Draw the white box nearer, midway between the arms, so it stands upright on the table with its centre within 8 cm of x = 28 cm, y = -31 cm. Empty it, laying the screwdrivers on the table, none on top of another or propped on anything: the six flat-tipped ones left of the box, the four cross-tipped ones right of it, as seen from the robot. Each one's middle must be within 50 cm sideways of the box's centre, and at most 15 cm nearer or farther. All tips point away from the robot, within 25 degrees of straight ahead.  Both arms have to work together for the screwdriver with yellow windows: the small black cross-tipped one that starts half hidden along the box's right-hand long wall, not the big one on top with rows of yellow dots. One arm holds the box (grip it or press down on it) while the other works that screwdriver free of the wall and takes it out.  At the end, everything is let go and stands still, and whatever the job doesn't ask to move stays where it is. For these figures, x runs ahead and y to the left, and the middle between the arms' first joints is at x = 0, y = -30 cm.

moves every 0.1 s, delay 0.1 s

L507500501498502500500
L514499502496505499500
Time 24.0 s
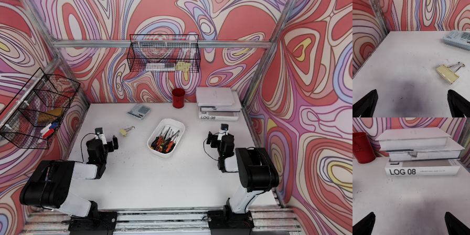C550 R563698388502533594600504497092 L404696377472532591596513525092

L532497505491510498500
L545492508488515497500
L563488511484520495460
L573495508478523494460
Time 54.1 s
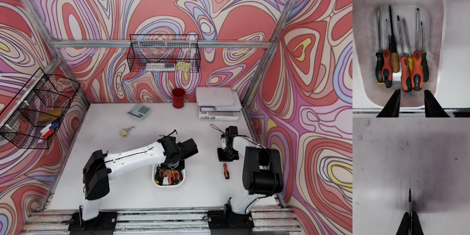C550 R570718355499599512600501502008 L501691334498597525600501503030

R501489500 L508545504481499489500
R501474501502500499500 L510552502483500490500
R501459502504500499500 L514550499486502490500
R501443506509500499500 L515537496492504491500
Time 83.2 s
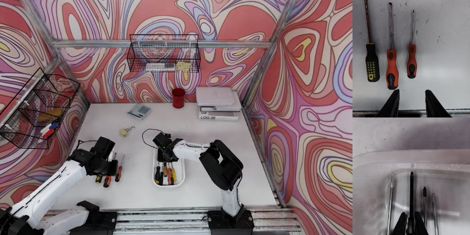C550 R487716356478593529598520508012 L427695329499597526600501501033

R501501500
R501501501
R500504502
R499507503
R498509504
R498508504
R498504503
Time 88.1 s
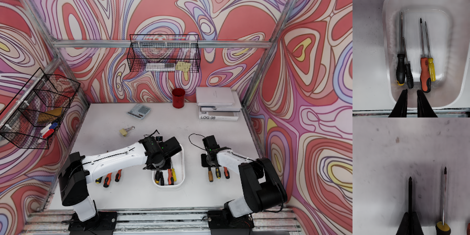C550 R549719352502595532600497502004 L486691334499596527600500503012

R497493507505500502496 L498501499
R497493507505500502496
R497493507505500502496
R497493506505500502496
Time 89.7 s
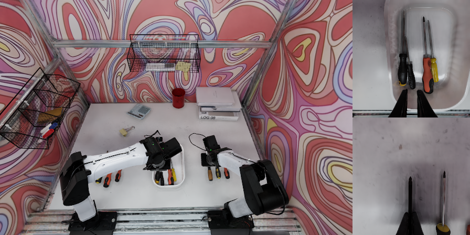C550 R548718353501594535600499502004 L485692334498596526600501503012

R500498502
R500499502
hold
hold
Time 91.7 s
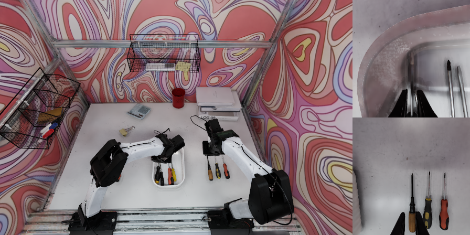C550 R547694355500596529600500502013 L481715355475592531596527498012

R502506496497500499500 L497507505
R501506497 L497507505
R501504498 L497506504
R501503498 L498503503
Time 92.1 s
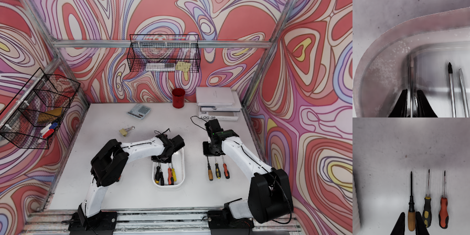C550 R548695354500596527600499502013 L480716355474592531596528498012

R501503498
R500503498
R500503498
R500503498
R500502499
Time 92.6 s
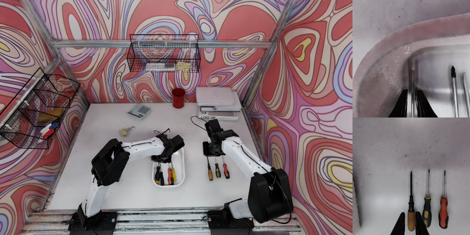C550 R548695354500596527600499502013 L480716356473591531596528498012

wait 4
L500501500
L499504501
L498507503
L497508503
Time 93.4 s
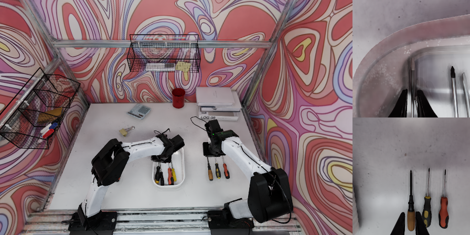C550 R548695353500596526600499502013 L480716356474591531596528498012

L496510502
L496508500
L498506499
L498505499
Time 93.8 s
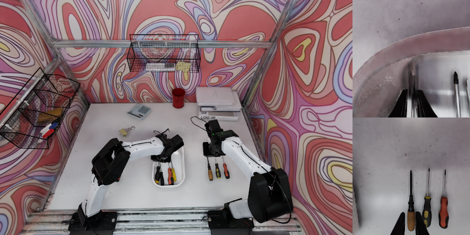C550 R548695353500596526600499502013 L479718357474591531596528498012

L498505499
L498505499
L498505499
L498505498
L498505498
L498505498500499500489
L498505498499499500489
L497504498
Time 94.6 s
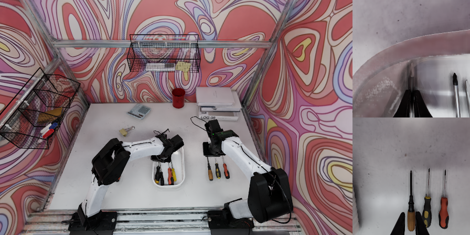C550 R548695353500596526600499502013 L480718357474591532596528498004

L497504498
L498504498
L498504497
L498504498
L498504498
L498504498
L498504498
L497504498
L498504497
L498504498
L498499498
L499494498
L502475498499500499497
L506457498500500498497
L510431498500499495497
L515410499502499492497
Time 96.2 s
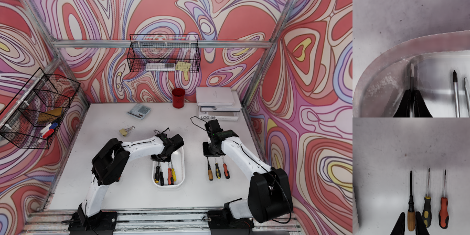C550 R548695353500596526600499502013 L480715357473591531596529498004

L502410497502499489497
L486418493502499487497
R493499497 L456449490501499487497
R486498494 L436476492501500487497
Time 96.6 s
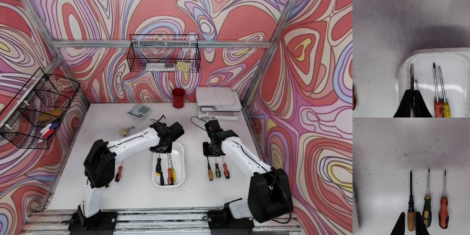C550 R548695353500596526600499502013 L480694359481592534598520500004

R468496488 L428500496501501488497
R453493482499500500500 L436507504505503485497
R439491476 L451513510508505484497
R432488474500503499500 L458516513510507484497
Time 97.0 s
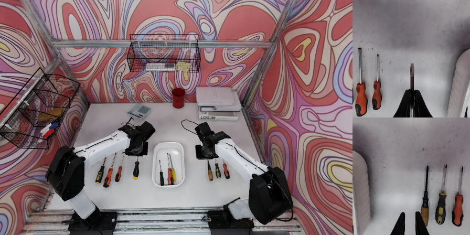C550 R536695349498597525600500507013 L451699354484595527599515506004

R428487475502505499500 L476517516511508486497
R428488474502507499500 L490517518511508488497
R436490478502508499500 L506512520511508490497
R444491481502509499500 L515507520511507491497
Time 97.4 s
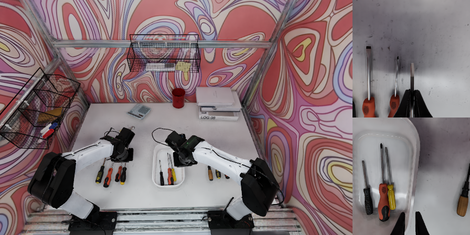C550 R509693339496597524599501513013 L436712352490596526599508506004

R462492487502509498500 L516504519510506493497
R475493492502508498500 L513504516508504494497
R491493497502507498500 L511500514507503495497
R500494500502505498500 L511496513506502495497
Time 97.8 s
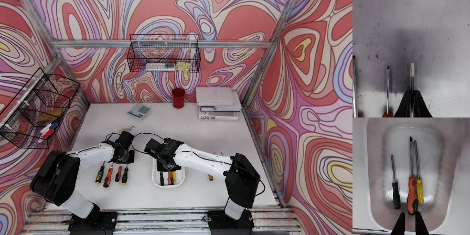C550 R494693333497597524600502508013 L437718354494595531600505502004

R503494502503503498500 L510493512506502495497
R503494502503502498500 L509492511505502496497
R502494503503501498500 L508491509504502496497
R502494502503501498500 L508491508504502496497
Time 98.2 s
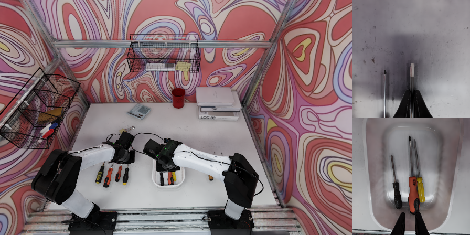C550 R494693333498597524600501506013 L437718355495595532600504502004

R501494502 L508490508504502496497
R500496502 L508490508504502496497
R501498501 L507491507503501497497
L506491507503501498497
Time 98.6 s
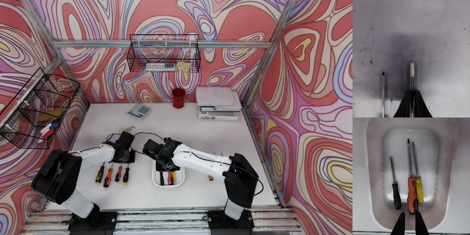C550 R494691333499596527600499505013 L438718355497594533600503501004

L505491506503501498497
L504491506503500498497
L503492506503500499497
L502494504
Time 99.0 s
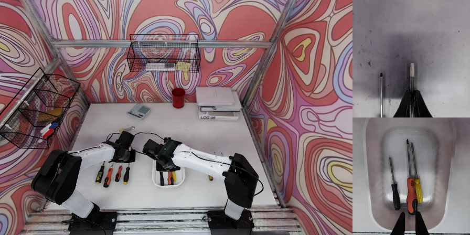C550 R495691334499596527600499505013 L439717356498594534600501501004

L501497502
hold
hold
hold
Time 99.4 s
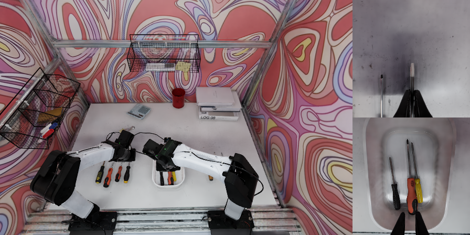C550 R495691334499596527600499505013 L439716357499594535600501501004

R498505504500499499500 L499500500500500500514
R497510508501497497500 L499500500500500500509
R494524517502495493500 L499495500500500500506
R492536526503492490500 L500491499
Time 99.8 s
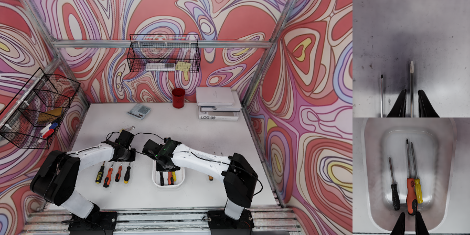C550 R494694334502596527600496506013 L439716357499593536600501501013

R493545531504492491500 L500478499498500500500
R496549532504493493500 L499468498496500501500
R500544529504496497500 L499460496493500501500
R504544524503497498500 L497458491489500501500
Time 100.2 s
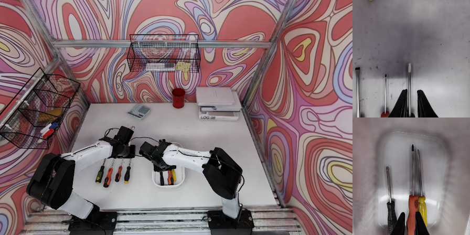C550 R492706341507595529599489512013 L440707360500593538600500501012

R505537517502498499500 L495469485486500502500
R504529513 L493481482485500502500
R503521510 L493496479486500502500
R504516508 L493505481488500502500
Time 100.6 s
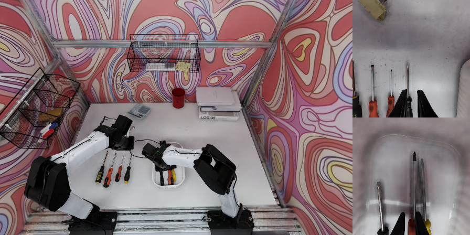C550 R492715345507595531598488513013 L441694361500594535600499501012

R506513506 L495509485490500502500
R508512504 L496508490493500501500
R509511502 L498507493494500501500
R509511501499500497500 L498507495495500500500
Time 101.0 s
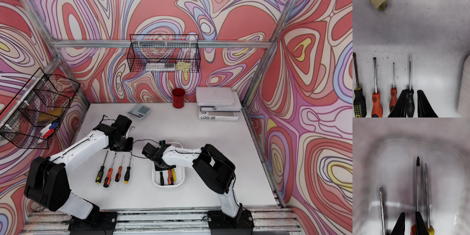C550 R491716346505595532598490514013 L440694358499596529600500501012

R510511501499500497500 L498506496496500500500
R510511501498500497500 L499506497497500500500
R509509501498500497500 L500505498
R507507500499500497500 L500503499
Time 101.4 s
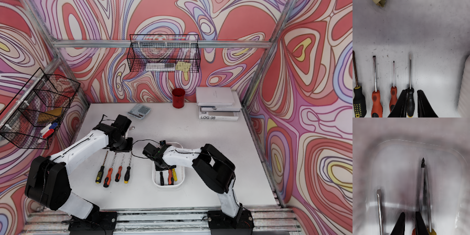C550 R492718347507595531598488514013 L440695358500596527600500501012

R503502499 L500502499
R502502498
R502502498
R502502498
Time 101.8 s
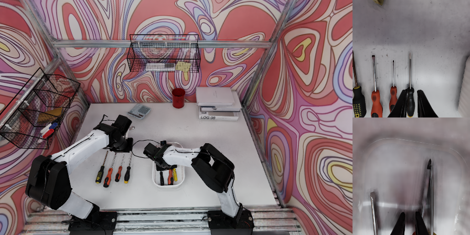C550 R492718347507595531598488514013 L440695357500596526600500501012

R501497497
R501492495
R500480491
R499468488
R498452482499501502500
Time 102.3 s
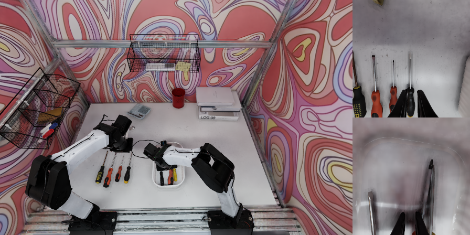C550 R494718346510595530598485514013 L440695357500596526600500501012

R494437479500503506500
R494427476500507511500
R497428472499510514500
R500442473497510514500
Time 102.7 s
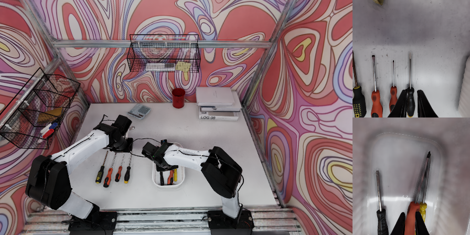C550 R495705341509595530598487512013 L440695357500597526600500501012

R501456475496509512500
R498470482496506510500
R494479487497504508500
R492482491498502507500
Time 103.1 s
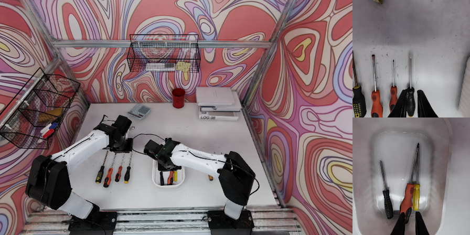C550 R497696336506596527600493504013 L440695357499597526600500501012

R490483493499501507500
R490482495500501507500
R489482495500500508500
R490483497501500507500
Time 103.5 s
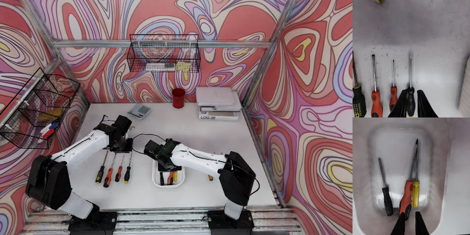C550 R497695334505597526600494504013 L440695357499597526600500501012

R493488498501500505500
R496494500
R499500500
R501502500
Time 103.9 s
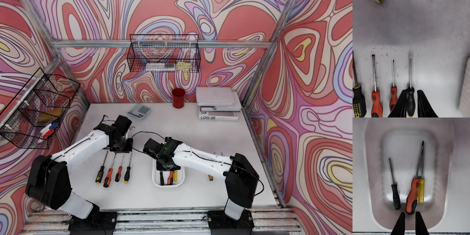C550 R495691334499596526600500504013 L440695357499597526600500501012

R501502501
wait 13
R501506495496502498526
R500510491492504497526
R499520481484509495514
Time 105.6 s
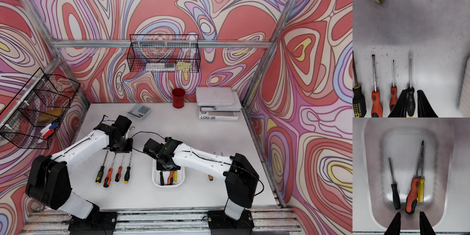C550 R495691333500597526600499503031 L440695357499597526600500501012

R499527472476513493500
R500535468474515493500
R502539467475515494500
R504539473481511496500
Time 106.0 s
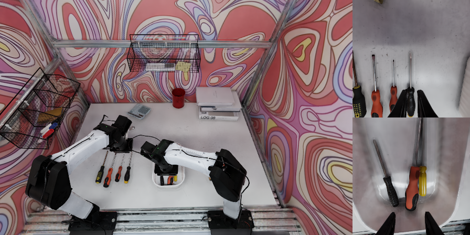C550 R494703327509599504599491493038 L440695357499597526600500501012

R506539480487508497500
R506533487492505499500
R503527493496504500500
R500518496497503501500
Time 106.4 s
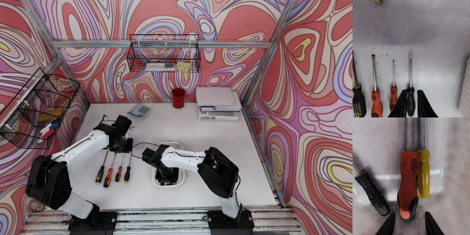C550 R496712322512599494599487490038 L440695357499597526600500501012

R500514498498503500500
R501510498498503500500
R503508497497502499500
R504506496497502498500
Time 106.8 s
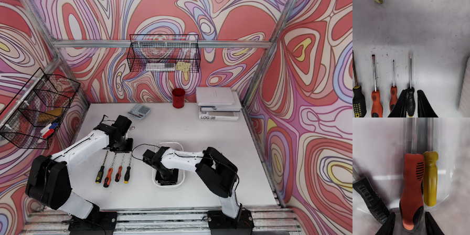C550 R495715322510599495599490489038 L440695357499597526600500501012

R504505496497502498500
R505505496497502498500
R505504496497502498500
R504504496497502498500
R504503497498502498500
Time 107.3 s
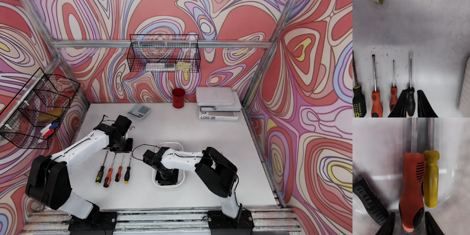C550 R495716322510599494599489489038 L440695357499597526600500501012

R503501498
R503500498
R502500498
R503500498
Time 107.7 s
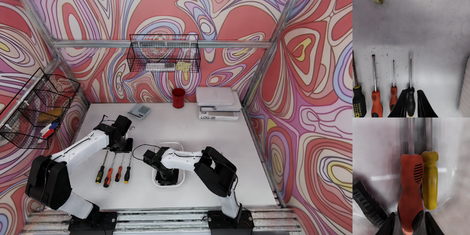C550 R496716322511599493598488487038 L440695357499597526600500501012

R503500498
R502500498
R502500499
hold
hold
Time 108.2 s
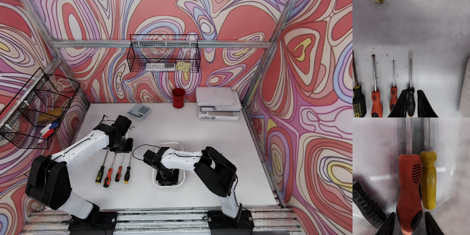C550 R496716321512599493598488487038 L440695357499597526600500501012

hold
hold
R500500500500499500461
R500500500500499500461
R499500500500499500471
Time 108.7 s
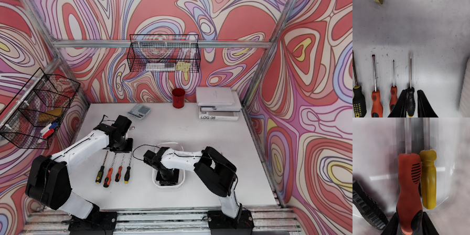C550 R496716321512599492598487487029 L440695357499597526600500501012

R499500500500499500471
R499500500500499500471
R499495502
R499490503
R498471508501499501490
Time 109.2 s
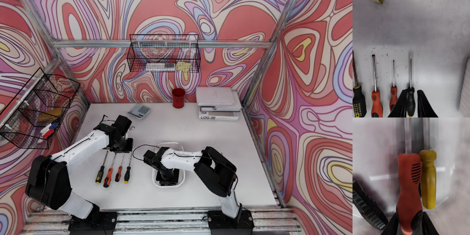C550 R497716321513599492598486487029 L440695357499597526600500501012

R496453515502498503490
R495432523503497505490
R498418526505495506490
R518424522506494507490
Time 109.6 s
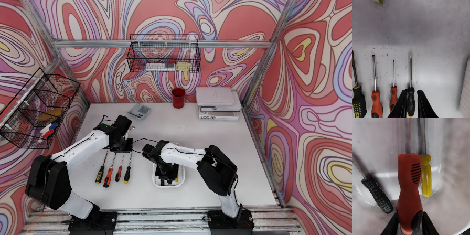C550 R496706325512599491598487488029 L440695357499597526600500501012

R539437516506492506490
R566463510506492505490 L507499497
R580484508506491504490 L513498494
R583499507507490504490 L529496486
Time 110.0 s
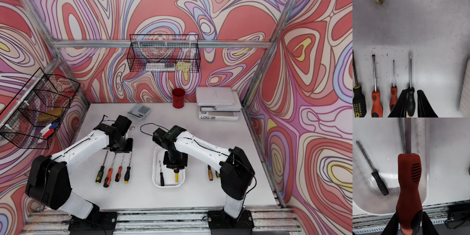C550 R508690330507600493599493491029 L440695357499597526600501501012

R575503513510489507490 L542493480
R551515517512488508490 L557491472500497500500
R533527518512488507490 L564488470501494499500
R509539519511489505490 L569489470501492499500
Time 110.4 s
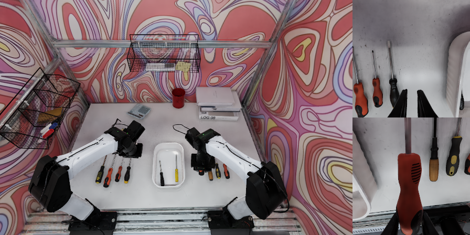C550 R535695328505600492600495493029 L455694349500597526600501495012

R495544520511491505490 L568496469499490500500
R489536524512494505490 L559502471498490502512
R489530524512497505490 L552503474498490503512
R489520524512498505490 L535503482499490503507
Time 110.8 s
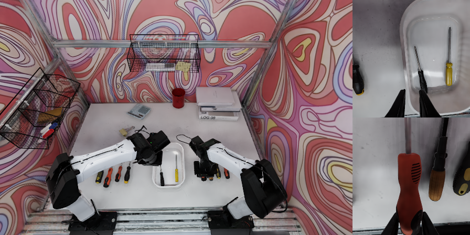C550 R538710327504600492600496500029 L479691338503596527600499495020

R490514522511498505490 L524503489500491502500
R492508521510499504490 L509504495499492503500
R493505518509499503490 L502504500499494503500
R494501516508499503490 L500504502500495503500
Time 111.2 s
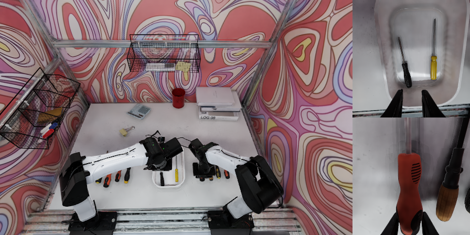C550 R537716329502600495600498501029 L488690333502596527600498500024

R495499515507499503490 L499505502500497503500
R495498514507499502490 L499505503500497503500
R496498513507499502490 L499505503499498503500
R496497513506499502490 L500505502
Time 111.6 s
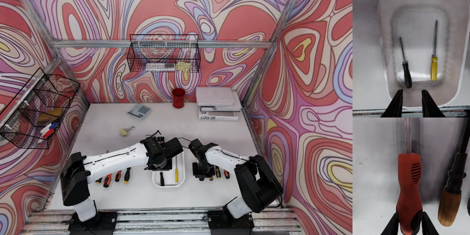C550 R536716330502600496600498501029 L488690333500596527600499502024

R496497512506499502490 L500503501
R496497511506500502490
R498497509505500501490
R499497507504500501490
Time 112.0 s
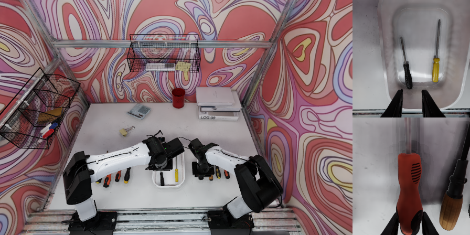C550 R536716332500600500600500502029 L488691334498597526600501502024

R499497504
R500497502
R500497501
hold
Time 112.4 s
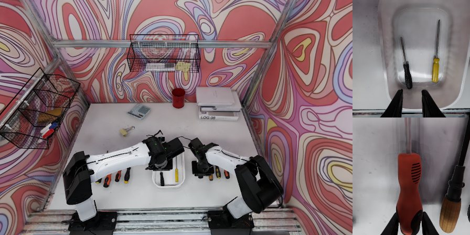C550 R535716333500600502600500502029 L488691334498597526600501502024

hold
hold
hold
R500500499499500500514 L500505497499497501500
R500500499499500500509 L499511494497495503500
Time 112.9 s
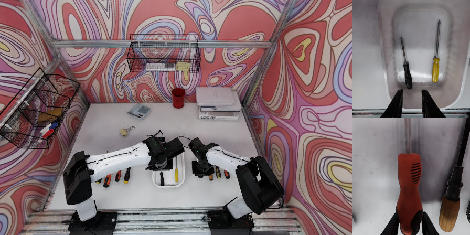C550 R535715333500600502600500502029 L488691334498597526600501503024

R500493499499500500508 L497525489495491506500
R500485499 L495535485492487509500
R508468500504500500500 L494545486492488508500
R515453504508500500500 L492549488493489507500
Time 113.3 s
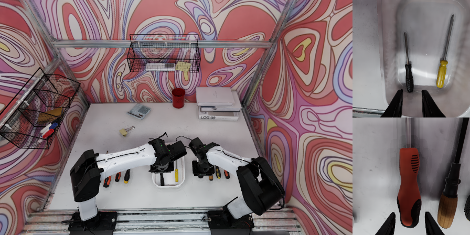C550 R536714333500600502600500502038 L487699332490597521599508511024

R534446505516500499500 L492546492495492503500
R548446506521500498500 L494542496497495500500
R547460503519499497500 L498532499498498498500
R538475499513497495500 L500525501499499497500
